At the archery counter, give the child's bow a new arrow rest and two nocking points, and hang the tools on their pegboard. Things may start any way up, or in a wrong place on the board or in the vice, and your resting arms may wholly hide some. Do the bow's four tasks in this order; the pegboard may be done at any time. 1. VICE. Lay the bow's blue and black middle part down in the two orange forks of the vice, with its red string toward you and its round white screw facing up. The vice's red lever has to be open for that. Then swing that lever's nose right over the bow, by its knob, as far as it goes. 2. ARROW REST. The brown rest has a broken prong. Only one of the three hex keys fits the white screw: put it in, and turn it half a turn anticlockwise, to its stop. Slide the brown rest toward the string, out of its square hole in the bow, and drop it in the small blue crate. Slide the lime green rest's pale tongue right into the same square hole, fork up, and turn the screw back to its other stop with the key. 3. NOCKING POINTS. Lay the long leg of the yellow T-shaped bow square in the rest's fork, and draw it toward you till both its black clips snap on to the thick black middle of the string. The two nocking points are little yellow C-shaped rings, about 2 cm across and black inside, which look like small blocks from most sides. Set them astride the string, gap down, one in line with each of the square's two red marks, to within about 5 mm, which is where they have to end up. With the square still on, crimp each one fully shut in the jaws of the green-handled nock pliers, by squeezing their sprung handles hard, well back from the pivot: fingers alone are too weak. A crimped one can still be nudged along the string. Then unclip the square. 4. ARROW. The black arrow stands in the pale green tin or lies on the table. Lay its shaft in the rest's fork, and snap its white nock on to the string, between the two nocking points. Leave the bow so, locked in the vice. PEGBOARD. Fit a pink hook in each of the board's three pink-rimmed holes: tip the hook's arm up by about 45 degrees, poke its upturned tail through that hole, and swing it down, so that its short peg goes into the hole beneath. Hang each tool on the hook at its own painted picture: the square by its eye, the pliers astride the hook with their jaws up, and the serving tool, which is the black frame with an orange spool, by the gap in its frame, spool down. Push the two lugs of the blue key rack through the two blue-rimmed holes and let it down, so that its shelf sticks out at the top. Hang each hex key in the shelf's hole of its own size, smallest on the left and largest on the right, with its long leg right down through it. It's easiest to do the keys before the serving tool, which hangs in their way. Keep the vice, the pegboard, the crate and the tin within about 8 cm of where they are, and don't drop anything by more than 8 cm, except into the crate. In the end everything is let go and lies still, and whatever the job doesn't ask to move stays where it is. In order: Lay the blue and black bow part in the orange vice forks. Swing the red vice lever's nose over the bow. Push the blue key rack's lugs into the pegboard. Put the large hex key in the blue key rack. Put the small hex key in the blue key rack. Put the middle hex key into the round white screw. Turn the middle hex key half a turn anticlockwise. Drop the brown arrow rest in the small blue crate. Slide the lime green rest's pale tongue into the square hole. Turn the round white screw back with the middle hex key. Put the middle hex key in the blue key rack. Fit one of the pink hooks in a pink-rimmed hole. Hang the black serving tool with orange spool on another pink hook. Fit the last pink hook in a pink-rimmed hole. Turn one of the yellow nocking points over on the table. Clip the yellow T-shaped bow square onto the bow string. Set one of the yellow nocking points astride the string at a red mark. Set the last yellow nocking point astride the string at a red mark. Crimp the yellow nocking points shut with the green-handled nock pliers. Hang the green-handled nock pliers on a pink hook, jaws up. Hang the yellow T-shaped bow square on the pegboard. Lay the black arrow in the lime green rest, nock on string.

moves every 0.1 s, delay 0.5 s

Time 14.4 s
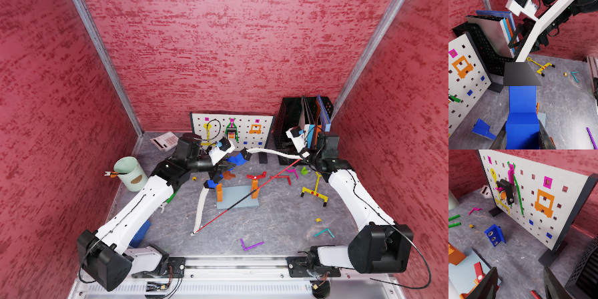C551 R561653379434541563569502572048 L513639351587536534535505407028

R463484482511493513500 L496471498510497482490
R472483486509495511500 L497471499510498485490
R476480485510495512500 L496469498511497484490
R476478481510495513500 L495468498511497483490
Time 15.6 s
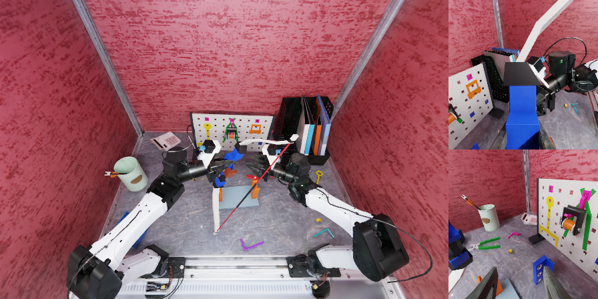C551 R529656364413510548549507587048 L510631349591504541541500409028

R492481483505497510500 L493473496510495486490
R493484485504497508500 L493476496509495487490
R495486487503498507500 L494476496508496488490
R497487490503499507500 L494476495508496489490
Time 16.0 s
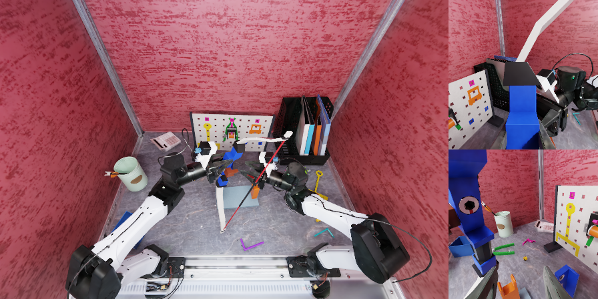C551 R522655355408500540540509591048 L509629349591495542542499409028

R497488491503499506500 L494477495508496489490
R497489492503499506500 L494479495508496490490
R497489492502499506500 L495480496507496490490
R497492493502499505500 L495481496507496490490
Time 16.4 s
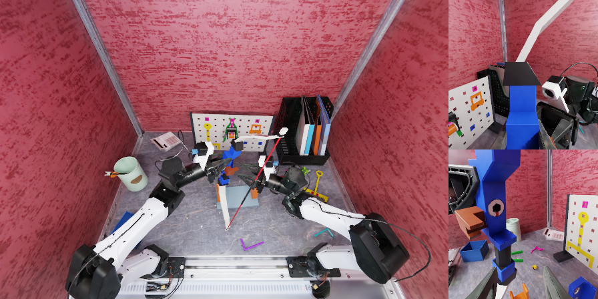C551 R519652349406493535534509594048 L508628349589488544544499410028

R498494497501500504500 L495481496507497491490
R499495500501501503500 L495482496506497491490
R500496501 L495483497506497493490
R500498501 L496484497506498494490
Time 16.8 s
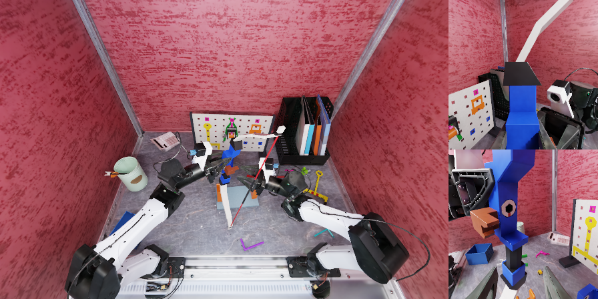C551 R518651346406489531531509595048 L508626348588484544545499411028

R500499502 L497488497505499496490
R500499502 L498493498503499498490
R500499502 L500498499
hold
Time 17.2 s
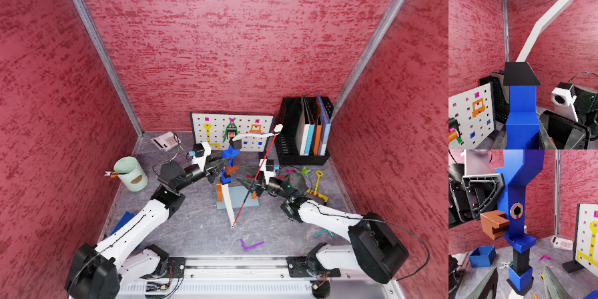C551 R517649344406486530529508595048 L507625348587480545546498411028

L501503501
L500503501
L500503501
L500503501
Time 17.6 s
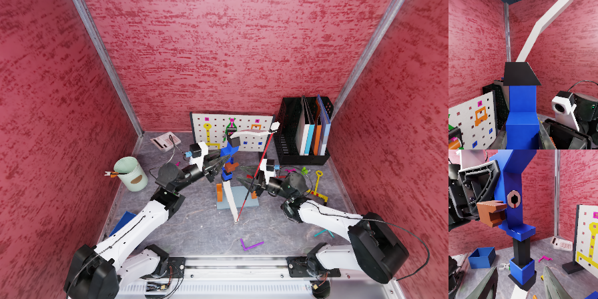C551 R518649344406485530529508595048 L506621347585474546548500412028

L500503501
L500503501
L501503501
L500502501
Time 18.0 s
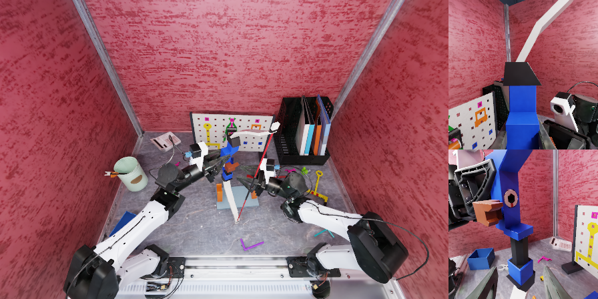C551 R518649345406484531530508595048 L506621347585474546548500412028

R491499501501499499500 L500502501
R483498503 L500502501
R484497504
R485490507503500499500
R487488508504501500500
R488489507504501500500
R489493507503501499500
R491493507503501499500
R490491507503501500500
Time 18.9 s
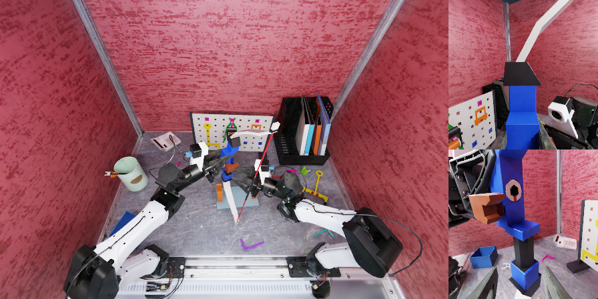C551 R513651345405486529528510595048 L506621347585474546548500412028

R492491506
R492492506
R492491506
R492491506
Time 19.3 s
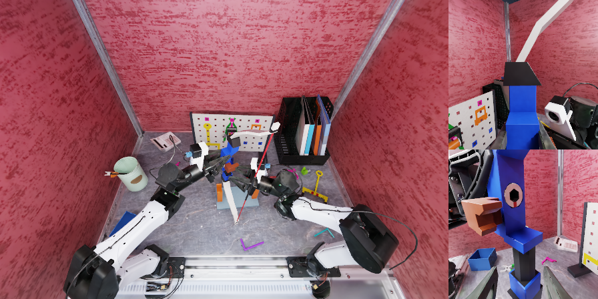C551 R510650346405486529528509596048 L506621347585474546548500412028

R494493505
R496493505
R497493504
R498493503
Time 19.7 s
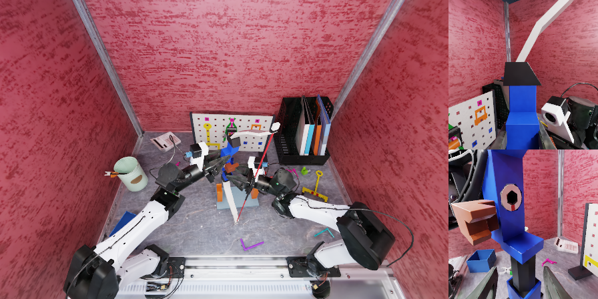C551 R508649346405486529528509596048 L506621347585475546547500412028

R498493503
R498494503502501499495
R498494503502501499495
R499497502
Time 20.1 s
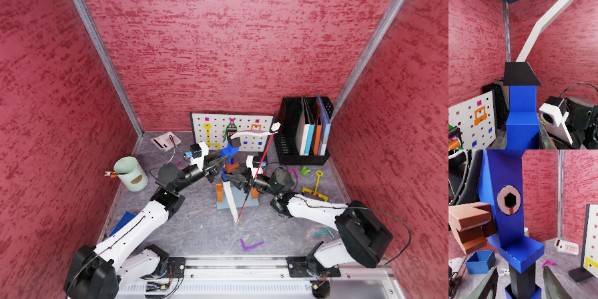C551 R506649347405486529528509596048 L507622347585475546547500412028

hold
hold
R500498499
R501497499500500501460
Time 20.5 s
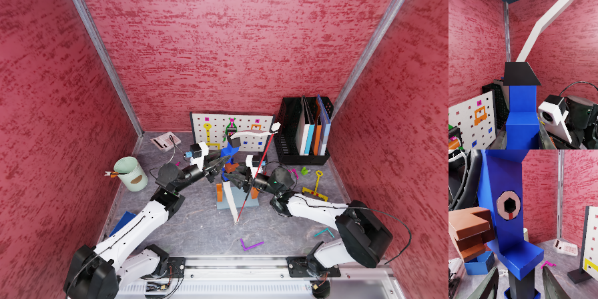C551 R506648348406485529528508596045 L507622347585475546547500412028

R501497499500500501460
R501497499500500501477
R501497500501500501477
R501497500500500501477
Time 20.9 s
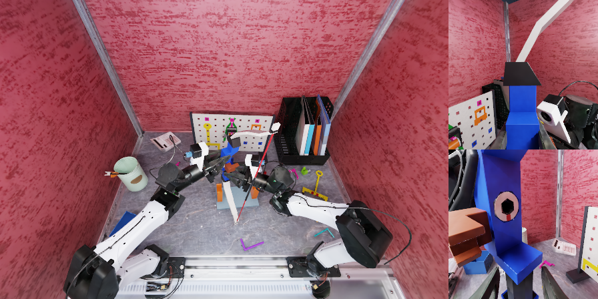C551 R506648348405486530529507595044 L507622347585475546547500412028

R501497500
R501497500
R501497500
R501497500
R501497500
R501497500
R501497499
R501497499
R500498499
R501498499
R501497499
R501498500
R500498499
R500498499 L500500500500500500517
R500498499 L500500500500500500517
R501498500 L500500500500500500516
R501497500 L501504501
R501497499 L501506502497500501500
R500497499 L501506502497500501500
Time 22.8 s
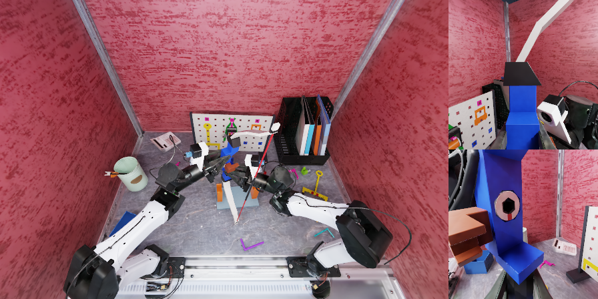C551 R506648348405487530529507596024 L507622347585475546547500412028

R500498499 L501506502497500501500
L501506502
L501506502
L501505502
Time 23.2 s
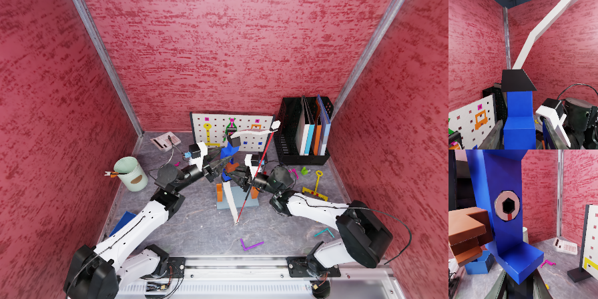C551 R506648348405487530529508595024 L506620347585472545547502412044

L501504501
L500503501
L500502501
hold
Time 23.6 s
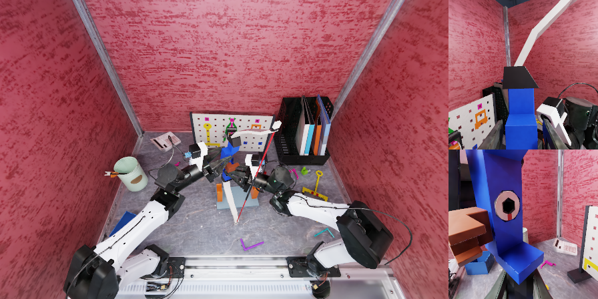C551 R506648348405486530529508595024 L506620347585473545547502412044

hold
L497502500
L495503499
L494503497
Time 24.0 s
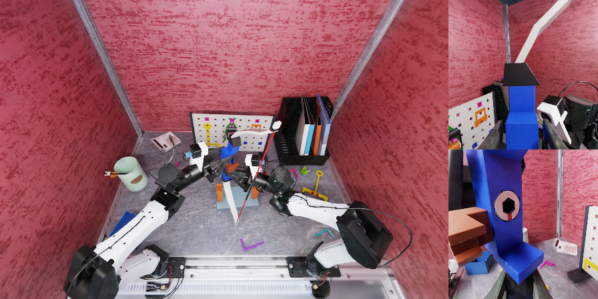C551 R506648348405486530529508595024 L506621347585474545547501412044

L493504496
L493505495
L493506494
L493506493
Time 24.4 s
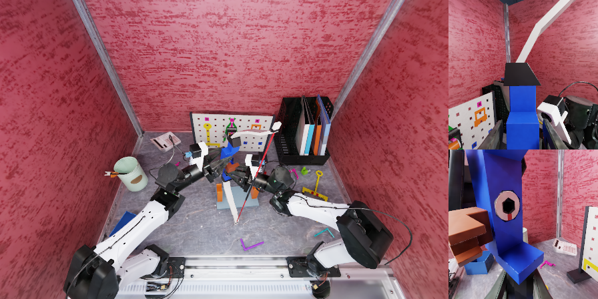C551 R506648348405486529529507596024 L506621347585474546547500412044

L491506492
L490507492
L490508491
L487509491
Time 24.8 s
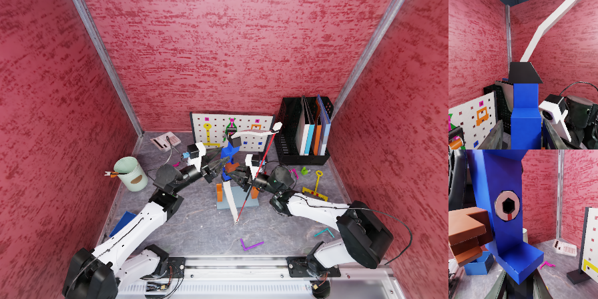C551 R506647348405486529529507596024 L505621347584473547548500412044

L483509490499501502500
L478506502498497506500
L477504514496493509500
L476506525493490514500
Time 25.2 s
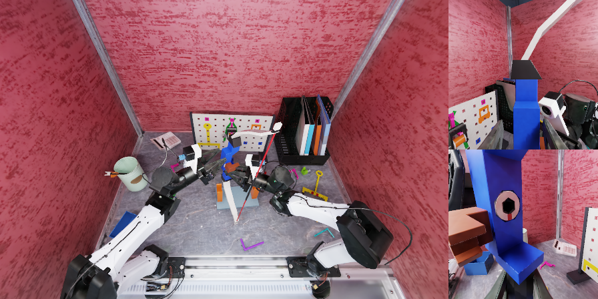C551 R506647348406486530529507596024 L501621345584473547549500413044

R501501501 L477507530492488517500
R501501501500500499490 L476515529490489520500
R502501501501501498490 L475525528488489522500
R504503502502501493490 L473534524485491523500
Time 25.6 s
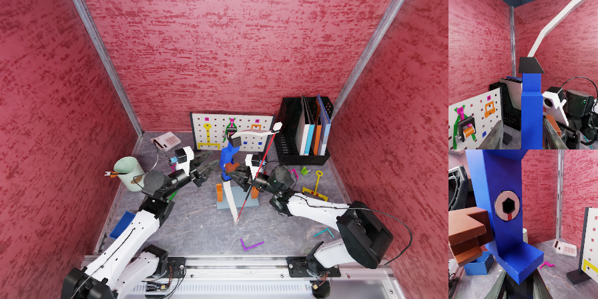C551 R506647348406486530529507596024 L495622345583475550552500415044

R507504503503502488490 L472537519484492524500
R510505504504503483490 L470539512483494523500
R511504504505503480490 L470541506483496523500
R510505504505502480490 L471542499482498521500
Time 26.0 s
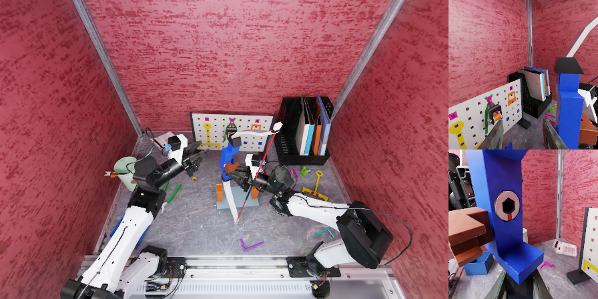C551 R506647348406486530529507596024 L486620354576489563564503423044

R509508503504502481490 L475539493483500518500
R508512503502501482490 L480533490485502515500
R505510502501500487490 L489523490490503510500
R505506502501500489490 L492518490492504508500
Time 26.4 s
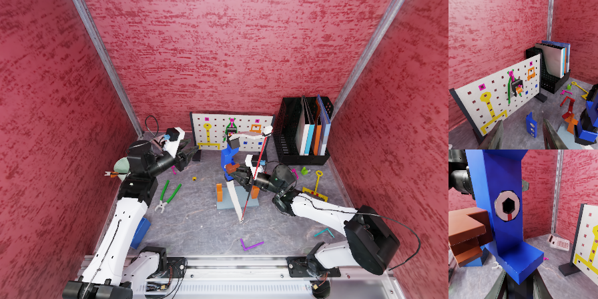C551 R508649349406494532532500595024 L475628362567514573573506432044

R504501501501500492490 L492514490493503506500
R504497501502500493490 L491510492494503505500
R504493500502500495490 L493508493494503504500
R504492500502500495490 L495508493495503504500
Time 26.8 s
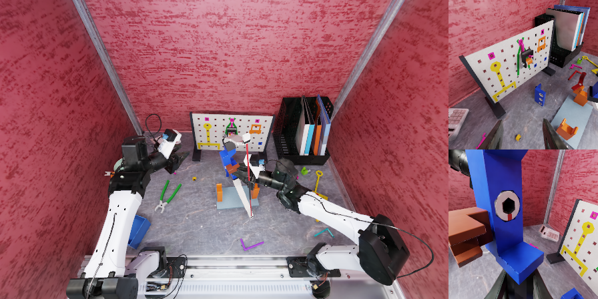C551 R511650350407508535534489593024 L466637362560537571575507434044

R504492500502500496490 L495507493495503503500
R504492500502500496490 L495506494496503503500
R504492500502500497490 L494505495496503503500
R503491499 L497504496498503502500
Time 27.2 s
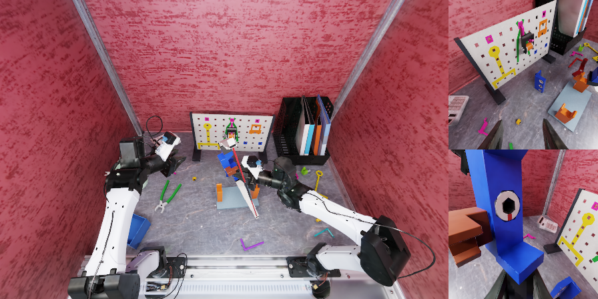C551 R512654350408516536534486593024 L463642360557546568574507433044

R502490499 L499503496499503501500
R501488499 L501501497
R500488499 L501500498
R500487499 L501499499
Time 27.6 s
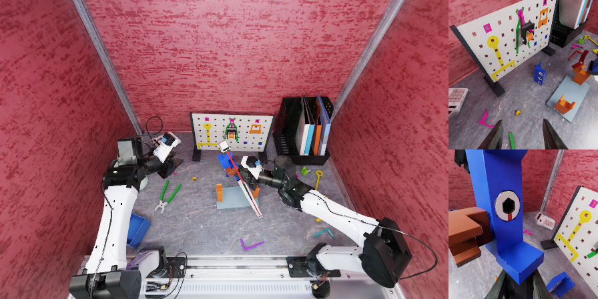C551 R513654351410520538534482592024 L461644358555552565574505433044

R500488499 L501499499
R500492498 L502499499
R499498498 L503498500
R499502498 L503498500
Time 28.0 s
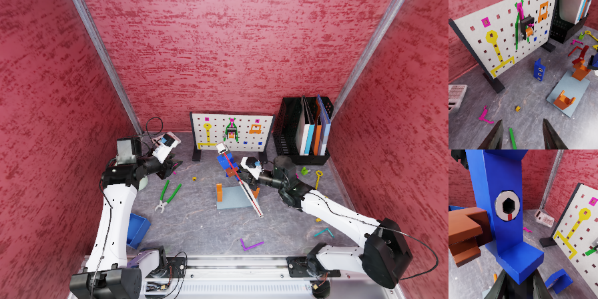C551 R513655351410522538535481592024 L460645357555554564573505432044

R499503499 L502499500
R499502499
hold
hold
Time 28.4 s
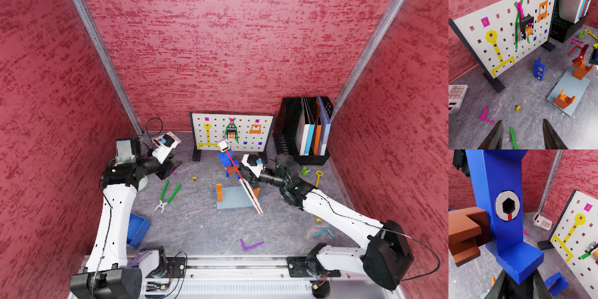C551 R514651351410520539535480592024 L460645357555554564573506432044

R504504502501501493490 L490505490493500503500
R507507503503502487490 L480512480487500507500
R507507503503503488490 L481513481487500506500
R510511503504504486490 L491514484490502504500
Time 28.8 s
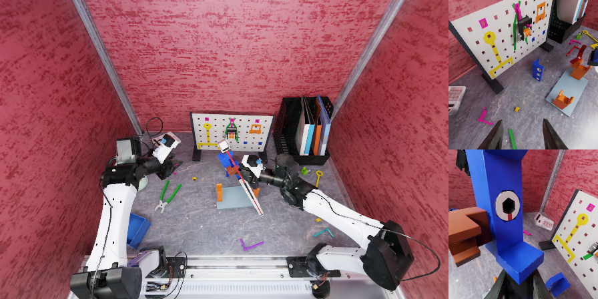C551 R514652351410521538534481592024 L460645357556553563572505431044

R512515503504504483490 L499513488493502502500
R513516503505505480490 L500509493495501501500
R514515504506505478490 L499505496497500501500
R515517503507505477490 L499504497
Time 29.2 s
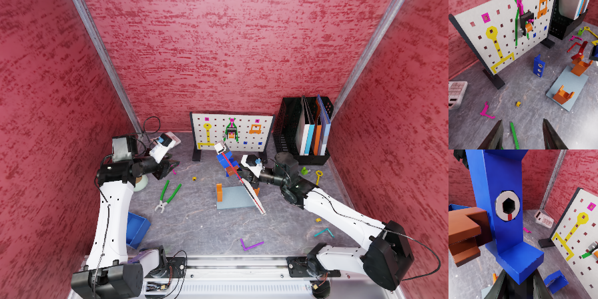C551 R514652351411525538532477592024 L456644356554558561573505431044

R515519503506505477490 L499503499
R514521501506505476490 L498502500
R514521502506505476490 L498501500
R514522503506505476490
